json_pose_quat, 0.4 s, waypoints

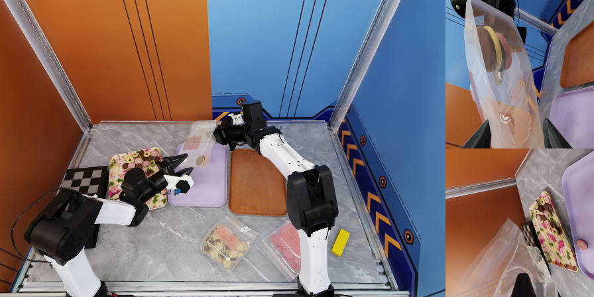R 491 -16 222, 32 87 -37, -22 -31 -92, 0. L 397 60 184, 65 -76 4, -28 -29 -92, 50. Camera -128 -62 881, 64 0 -77, 0 -100 -1
{"right": {"position": [0.491, -0.016, 0.222], "rotation": [0.556, -0.808, 0.184, -0.070], "gripper": 0.000}, "left": {"position": [0.397, 0.060, 0.184], "rotation": [0.109, -0.368, 0.587, -0.713], "gripper": 0.050}}

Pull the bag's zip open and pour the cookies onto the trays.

{"right": {"position": [0.494, -0.020, 0.215], "rotation": [0.549, -0.810, 0.194, -0.073]}, "left": {"position": [0.398, 0.061, 0.196], "rotation": [0.118, -0.357, 0.577, -0.724], "gripper": 0.048}}
